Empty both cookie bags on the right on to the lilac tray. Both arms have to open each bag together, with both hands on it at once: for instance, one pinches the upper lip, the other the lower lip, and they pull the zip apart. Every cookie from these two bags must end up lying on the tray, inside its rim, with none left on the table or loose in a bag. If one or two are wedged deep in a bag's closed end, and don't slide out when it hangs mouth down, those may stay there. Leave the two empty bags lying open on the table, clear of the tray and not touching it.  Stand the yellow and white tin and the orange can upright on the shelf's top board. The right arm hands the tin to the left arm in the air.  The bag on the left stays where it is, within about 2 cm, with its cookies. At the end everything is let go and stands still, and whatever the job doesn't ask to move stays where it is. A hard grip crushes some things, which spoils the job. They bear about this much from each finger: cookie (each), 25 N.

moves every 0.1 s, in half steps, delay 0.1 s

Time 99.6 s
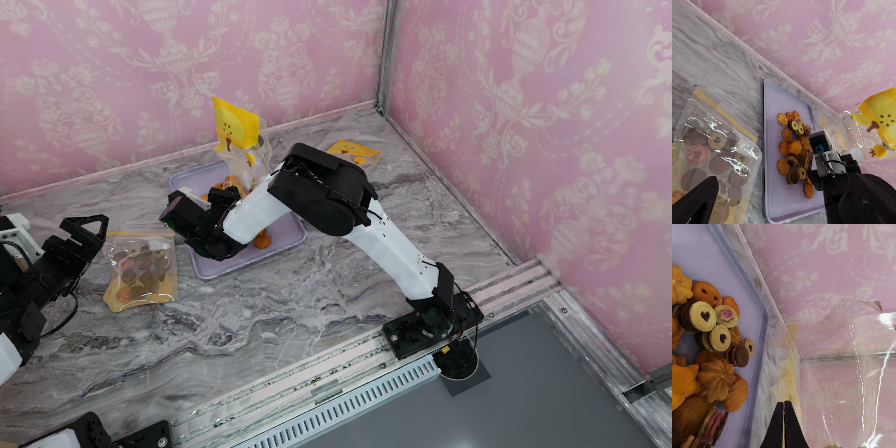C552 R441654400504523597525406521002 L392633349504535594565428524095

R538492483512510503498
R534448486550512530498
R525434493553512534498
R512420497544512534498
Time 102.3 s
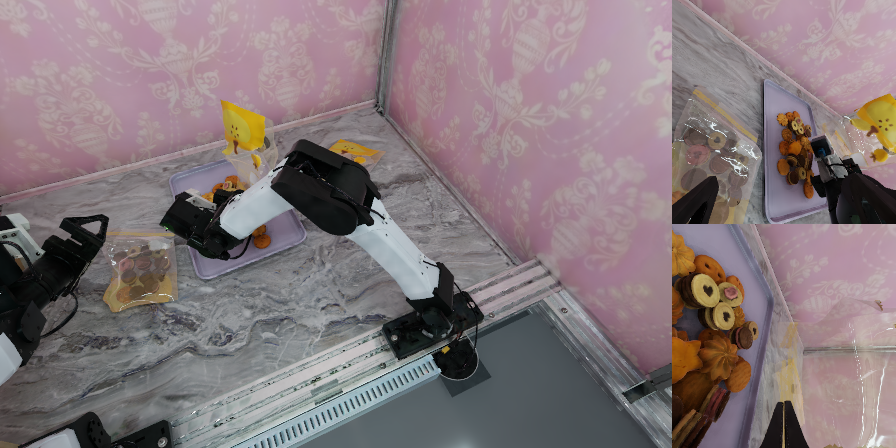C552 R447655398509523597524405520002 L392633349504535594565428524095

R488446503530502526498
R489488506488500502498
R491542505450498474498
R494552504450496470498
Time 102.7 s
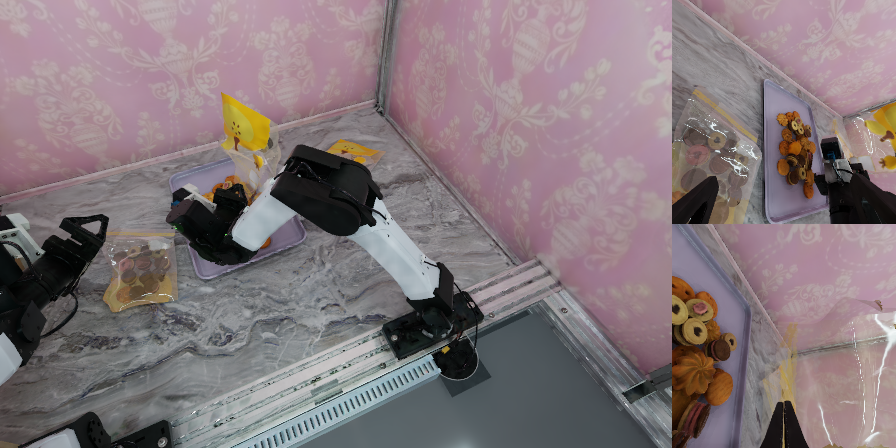C552 R446650398508514599530405511002 L392633349504535594565428524095

R508554501458496476498
R519528495500500496498
R519488497537504520498
R510474502539504525498
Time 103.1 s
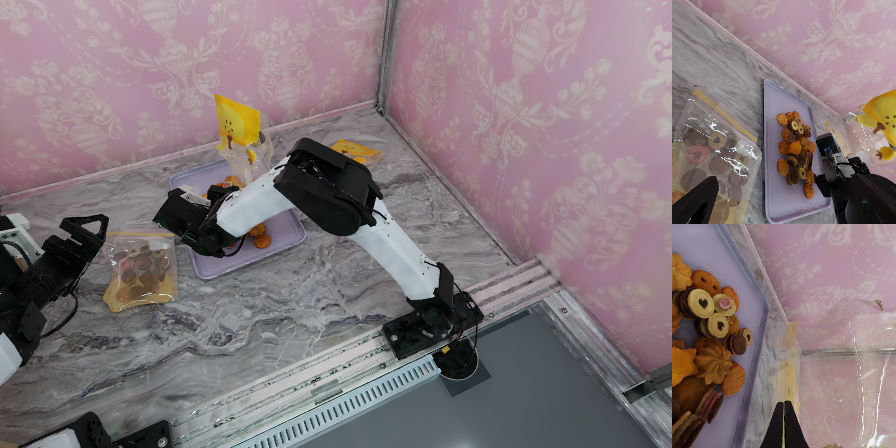C552 R445652397508523597524405521002 L392633349504535594565428524095

R494454508532504527498
R485488509491502505498
R489542506452498475498
R494554504449496472498
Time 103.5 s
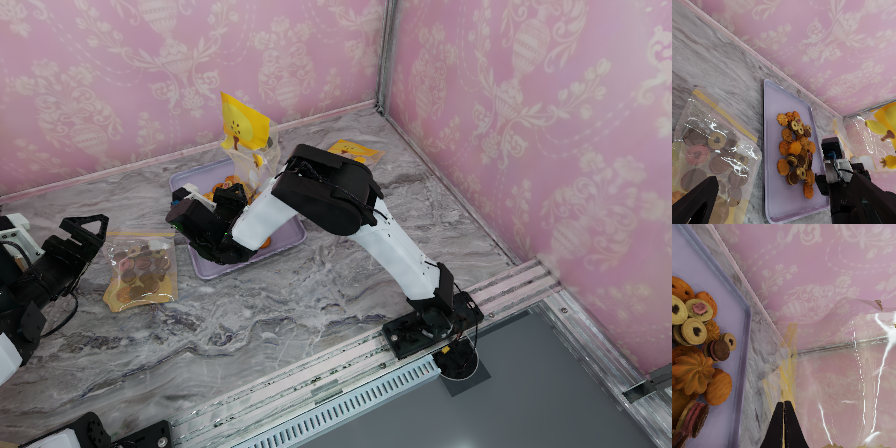C552 R445649398508514599531405511002 L392633349504535594565428524095

R511562500459496474498
R521536496498500495498
R519492497538504518498
R510478502540504524498
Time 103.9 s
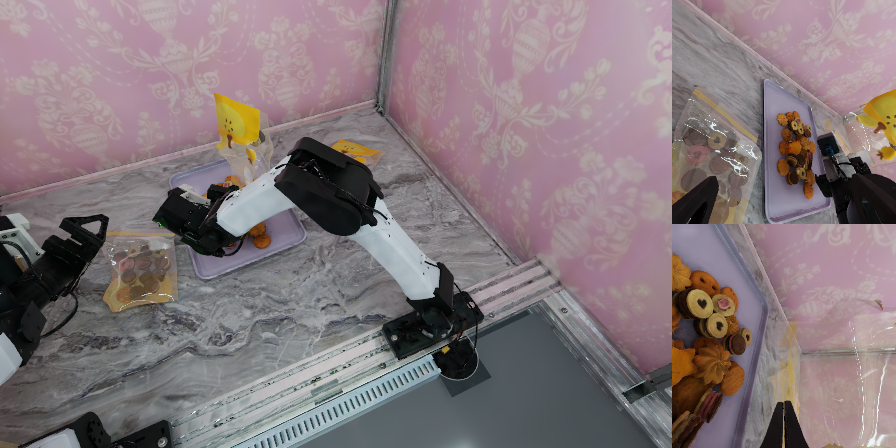C552 R445652397507523597524405521002 L392633349504535594565428524095

R496456509532506527498
R488484508498504510498
R489536506465500485498
R494548504462498477498
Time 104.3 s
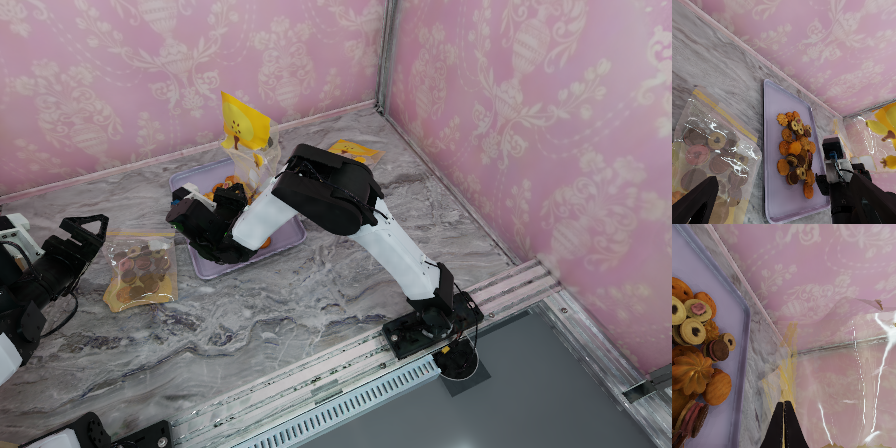C552 R446649398508513599531406510002 L392633349504535594565428524095

R504554502469498480498
R516562498478498480498
R511552500484498487498
R503540503488498493498
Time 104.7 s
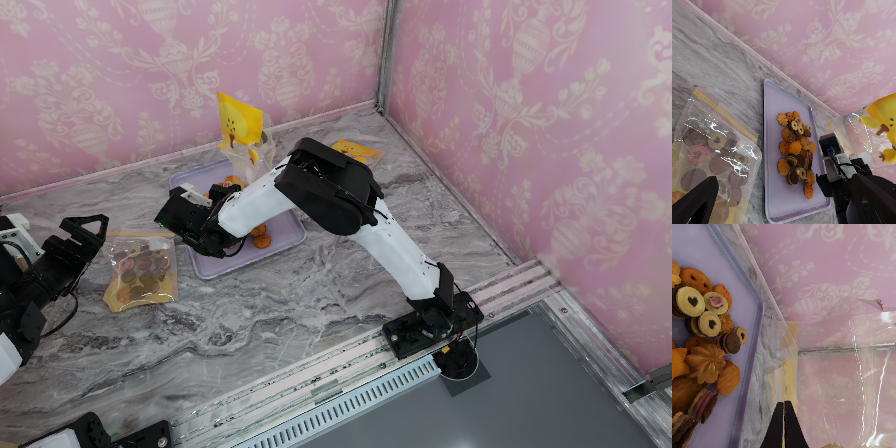C552 R445650397509523597525405520002 L392633349504535594565428524095

R499536506492498494498
R498530506493498495498
R496524505
R497516503
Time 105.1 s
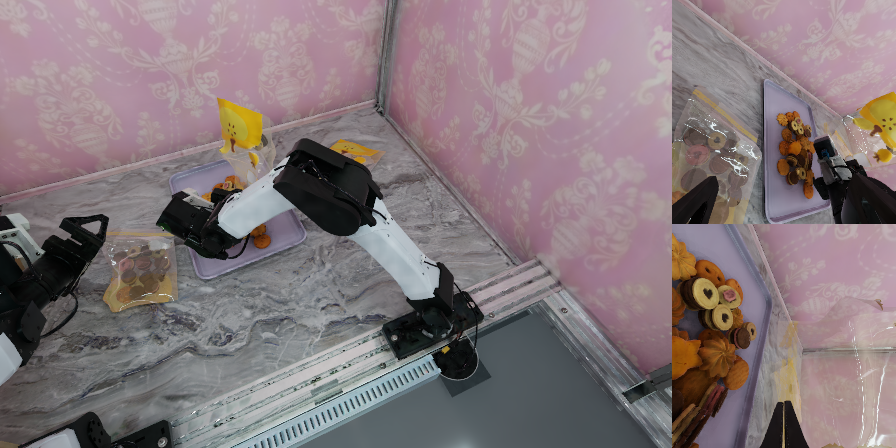C552 R446654397508526596523406524002 L392633349504535594565428524095

R498504504
R498496504
R501496503
R501496503
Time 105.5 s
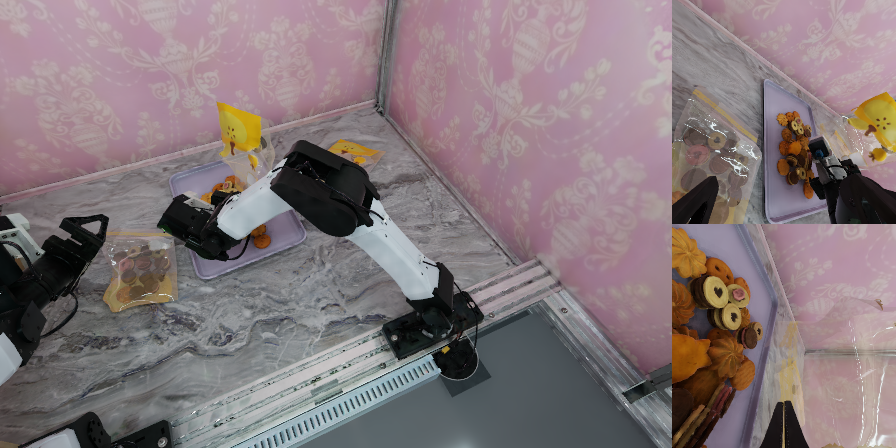C552 R445656397508527596522406525003 L392633349504535594565428524095

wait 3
R494494498498498495498
R488492497495494491498
R477486492486488477498
R468484488479482463498
R461482483474476450498
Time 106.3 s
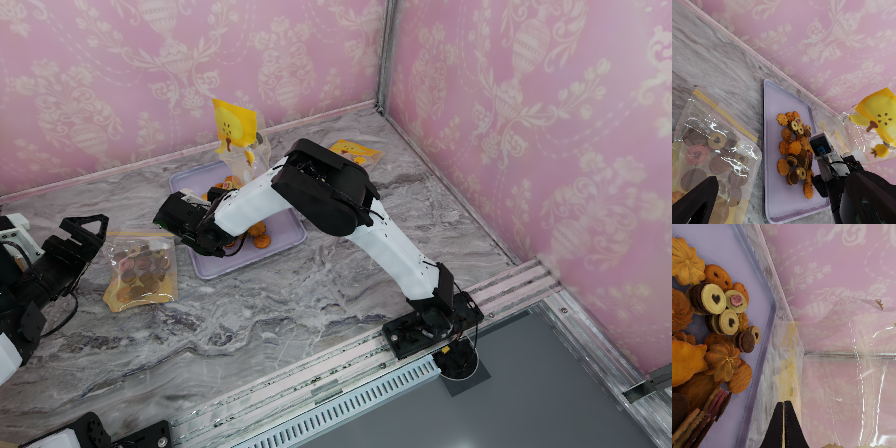C552 R443653398507529595519406527003 L392633349504535594565428524095

R463490480470474439498
R478494480469472430498
R488494477469470426498
R503486477470468422498
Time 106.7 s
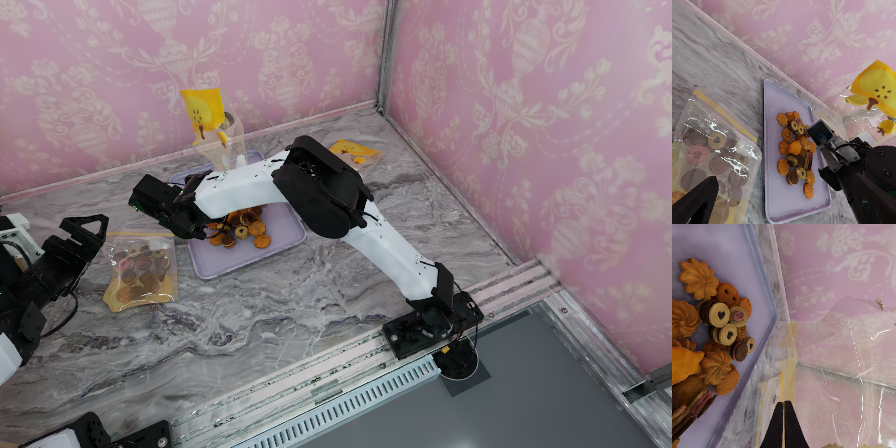C552 R436646398505538592498408538003 L392633349504535594565428524095

R507478479472468423498
R511476481474468424498
R512478481474468424498
R514490482476474433498
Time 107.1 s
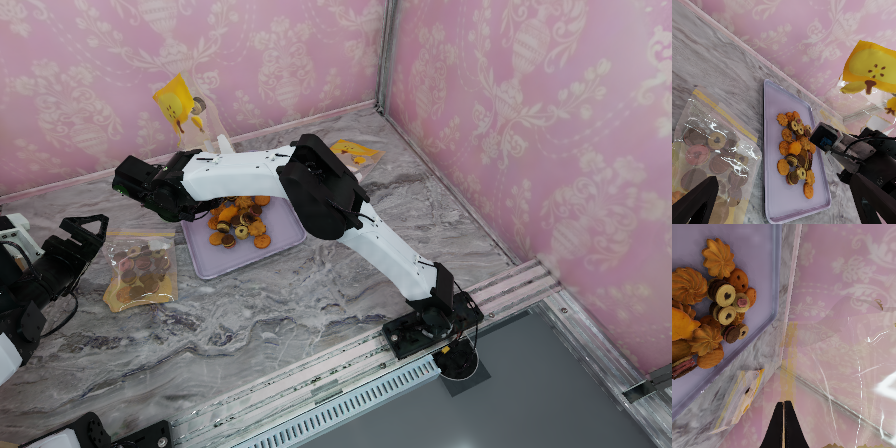C552 R434639397504547588467417545003 L392633349504535594565428524095

R516500483481478444498
R520550485484486467498
R521592487484492487498
R514546488488494486498
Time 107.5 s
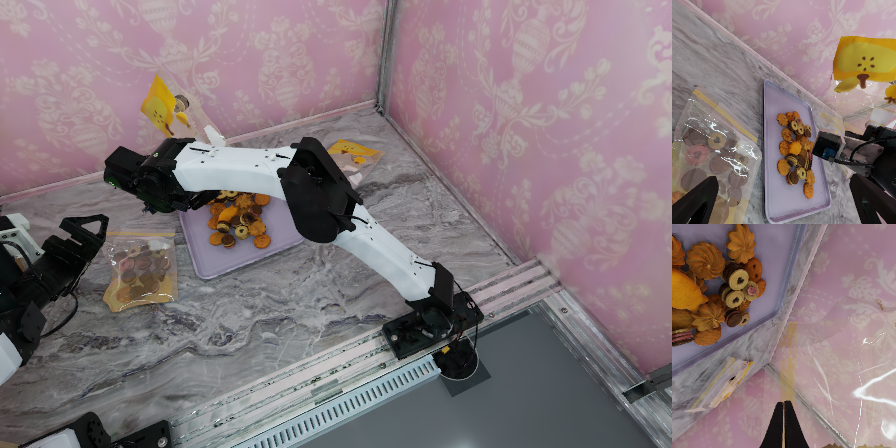C552 R434640396507552585448429547003 L392633349504535594565428524095

R501458492497492488498
R491450501502496505498
R503516499498500510498
R517524492498498490498
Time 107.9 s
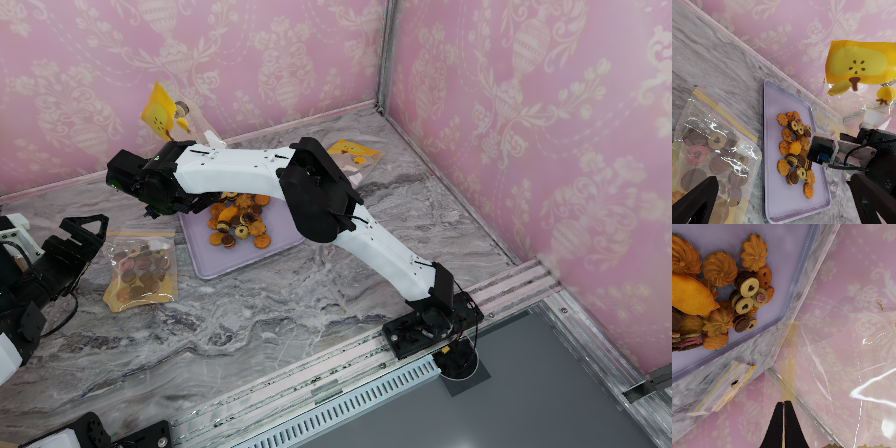C552 R434641395505554584447430548003 L392633349504535594565428524095

R509466493501496483498
R499462497502498501498
R505514498498502510498
R518550494
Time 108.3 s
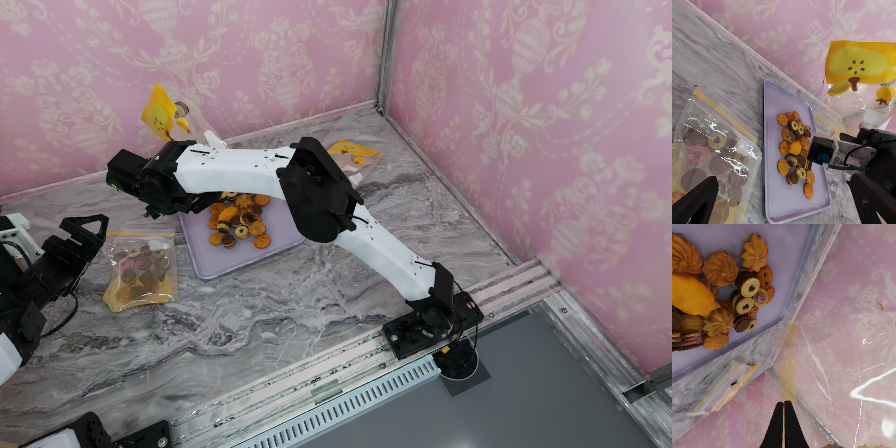C552 R434640395505554584447430548003 L392633349504535594565428524095

R511532494
R498490499500502511498
R498486499501500509498
R503486499
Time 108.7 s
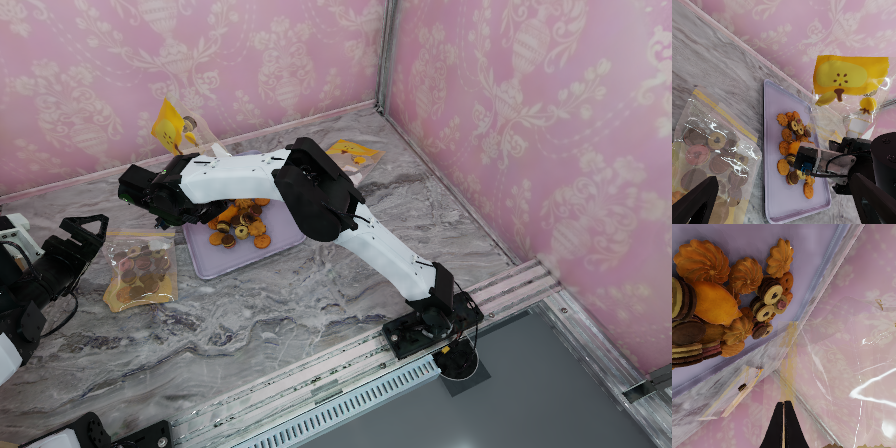C552 R435647395506555583446432549003 L392633349504535594565428524095

R505488498
R506486496
R505482498
R503482499
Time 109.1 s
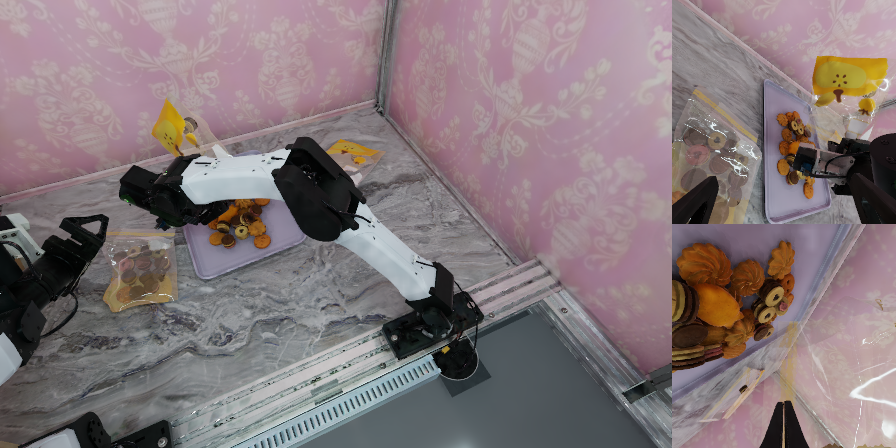C552 R435648394506556583446432550003 L392633349504535594565428524095

R503490499
hold
R500506500
R500506500
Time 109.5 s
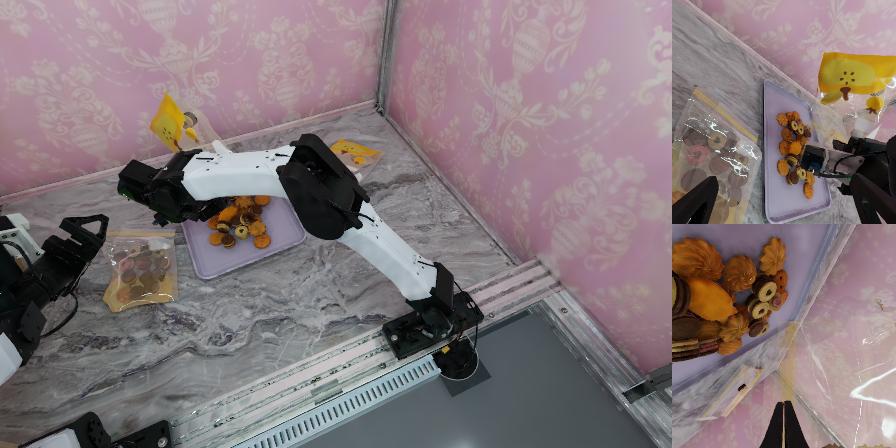C552 R436645394505556583447431549003 L392633349504535594565428524095

R500506500
R500504500
R500504500
R500504500
R500504500
R500504500
R500504500
R500504500
R500504500
R500504500
R500504500
R500504500
R501448498508520536498
R504390495516538574498
R503452497516510529498
R504522500513476469498
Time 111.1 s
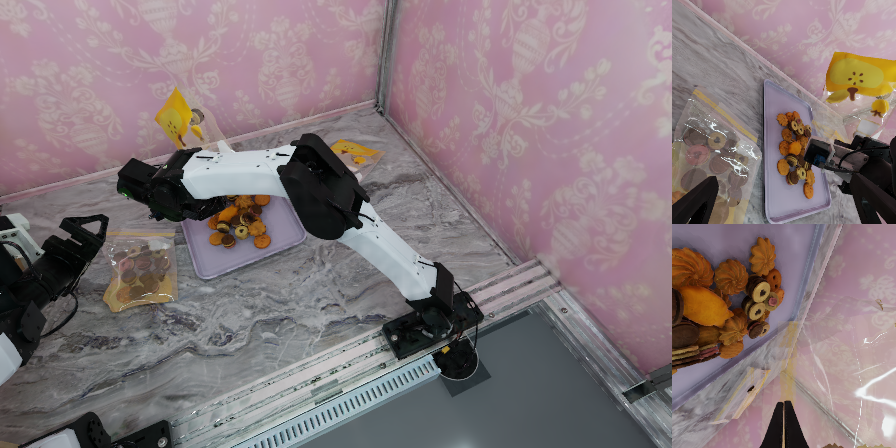C552 R436643394504555583461424552002 L392633349504535594565428524095

R504482500511494496498
R496416500509524545498
R486450503508506521498
R491536501508476466498
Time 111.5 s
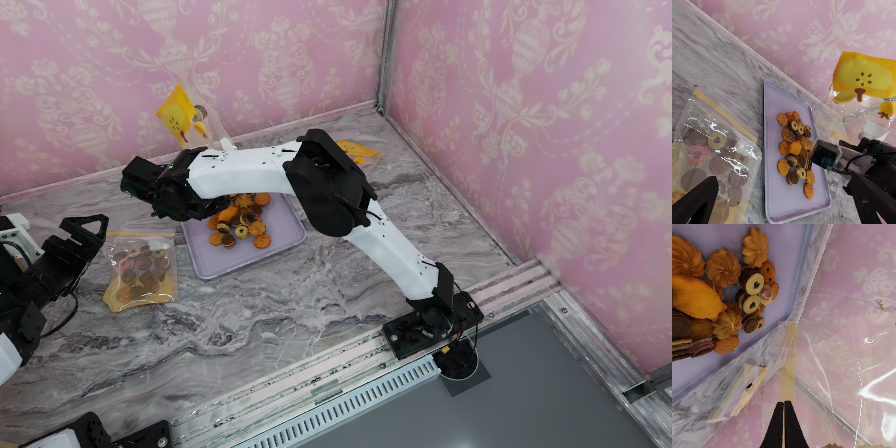C552 R437639395503553585464421550002 L392633349504535594565428524095

R506522496505494483498
R502444496504524537498
R488458502506506518498
R491534501506476466498
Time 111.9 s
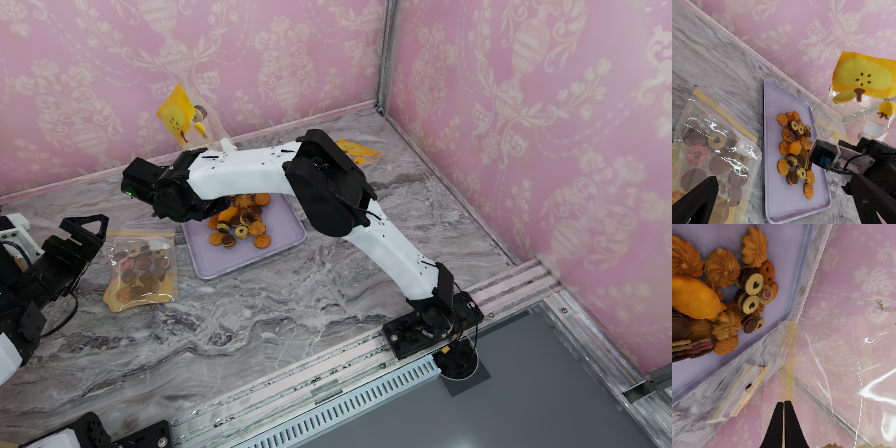C552 R436639395503552585464421549002 L392633349504535594565428524095

R507520494503494484498
R502444496502524536498
R489456500506518537498
R492528499506500507498
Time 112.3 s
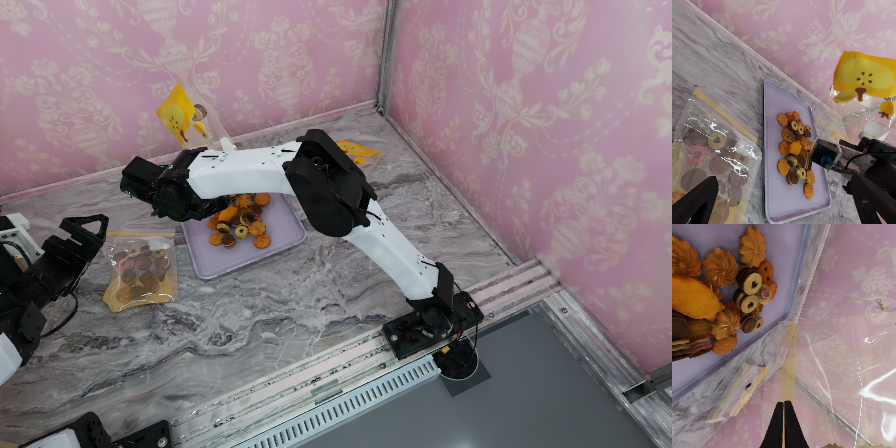C552 R436639395503552585465421549002 L392633349504535594565428524095

R509576495502492479498
R502560496502492479498
R487510501506494496498
R487494501506496501498
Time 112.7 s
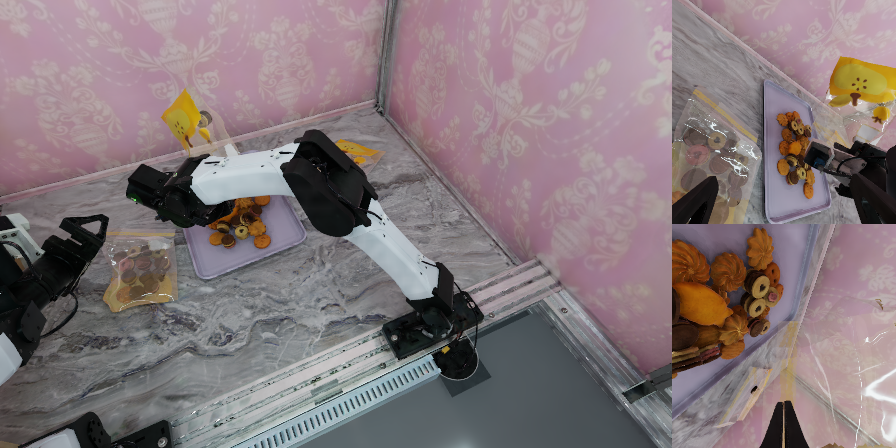C552 R438646395504552585462422550003 L392633349504535594565428524095

R491498501
R494498498
R496500498
hold
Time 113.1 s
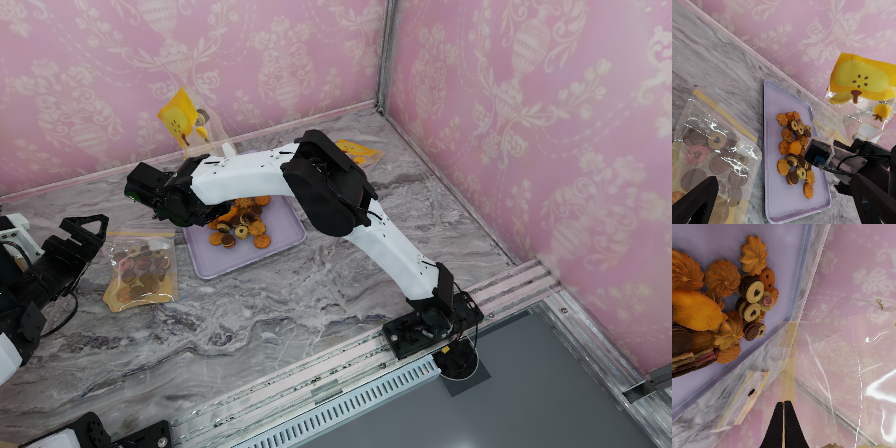C552 R437645395502551586462421548003 L392633349504535594565428524095

hold
R500504496
R500504496
R499504497
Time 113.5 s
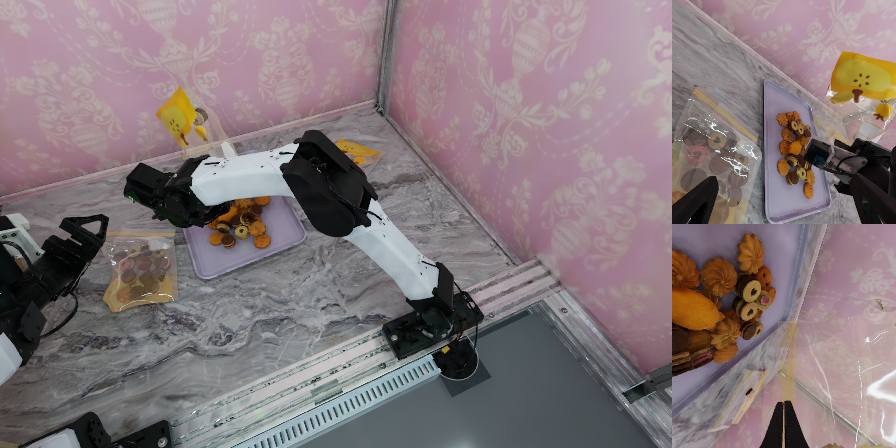C552 R437645395502550587461421547003 L392633349504535594565428524095

hold
hold
hold
hold
hold
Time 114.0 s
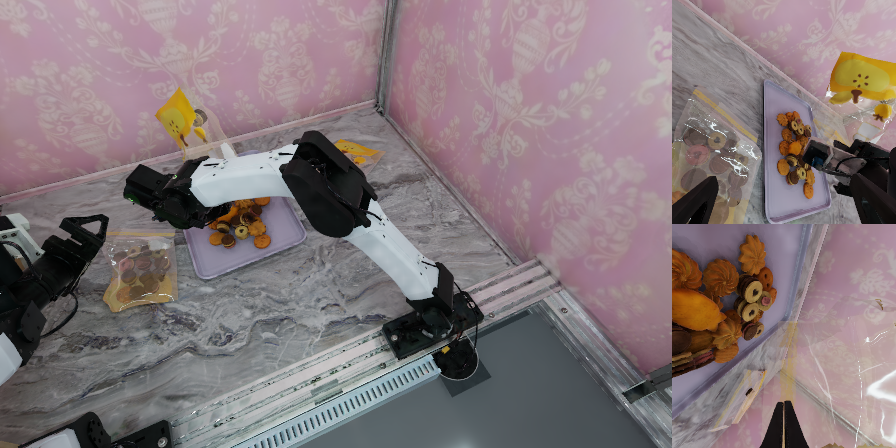C552 R437645395503550587461421547002 L392633349504535594565428524095

hold
hold
hold
R502498501498502506498 L500500500500500500465
R504498502496504509498 L500500500500500500465
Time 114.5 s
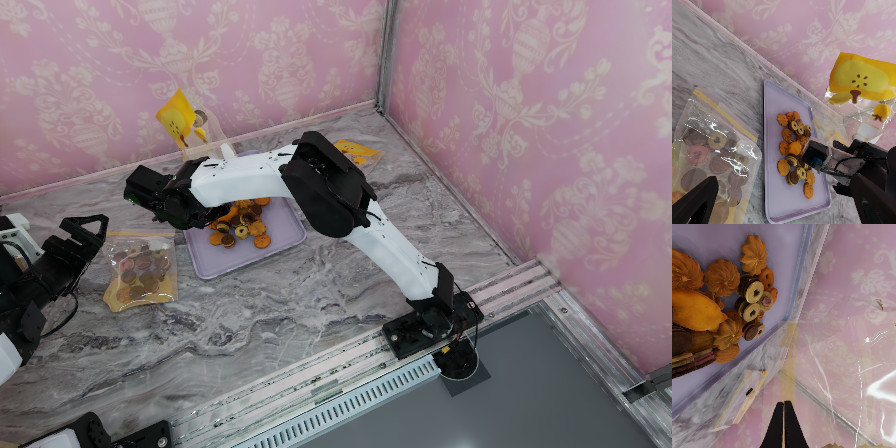C552 R437645395503550587461421547002 L392633349504535594565428524087

R508496501490512518498 L509504510498500495517
R514496504484518528498 L517506520498502490535
R517494505476524540498 L540516548494508478460
R517496505473528547498 L561520572494512467460
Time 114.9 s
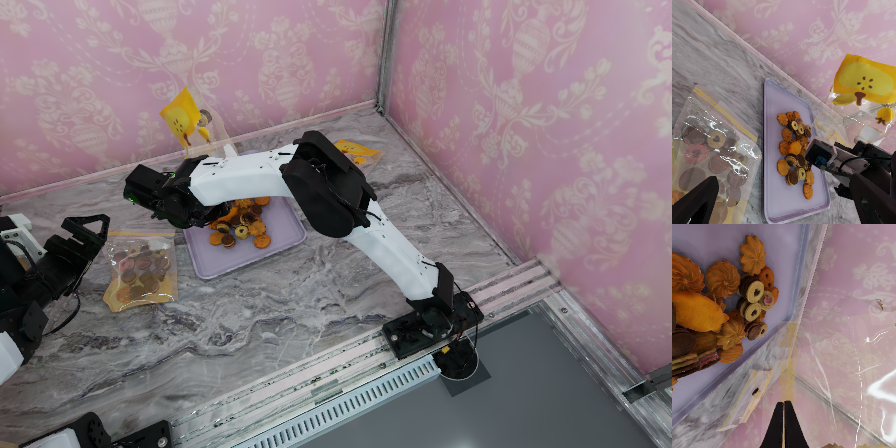C552 R437645394503552585468420550003 L393634350505536593563427525082

R523492508469532552498 L579518599493514456460
R522484509468534558498 L587508616496514448460
R521476507468534560498 L593502627498514443460
R521466502468534565498 L595504628500512439482
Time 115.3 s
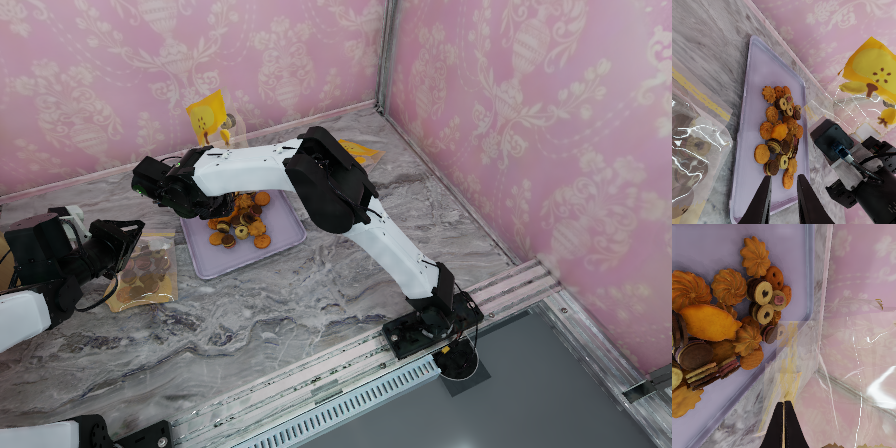C552 R440649395505563578491423563003 L406643364522542588549417528010

R521458502468534565498 L601504626499514436500
R522458501468534565498 L605504626498516434500
R520466498470532559498 L601500615498518438500
R519476497471528553498 L595498604498518443500
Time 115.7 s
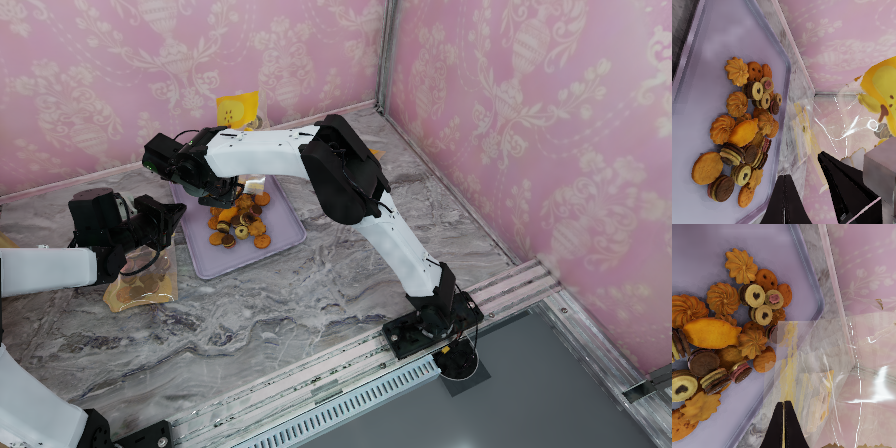C552 R443646397499573569521433571003 L421649383539538584524408530000

R511478496477522544498 L575494574497514455500
R504474495482516538498 L558492553500512465500
R497470497489510530498 L536490527501508478500
R495468496493506525498 L523492517502508486500
